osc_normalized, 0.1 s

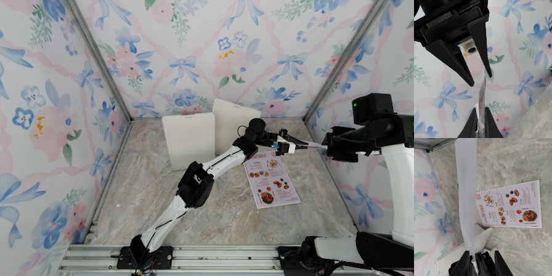R 284 -333 328, 43 -3 -90, -89 14 -43, 29. L 319 -282 299, -34 -93 15, -62 10 -78, 8. Camera -51 74 797, 63 0 -78, 0 -100 0

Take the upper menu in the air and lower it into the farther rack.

[-0.007, 0.000, 0.007, -0.003, -0.014, 0.001, 0.36, 0.000, 0.000, 0.000, 0.000, 0.000, 0.000, 1.00]
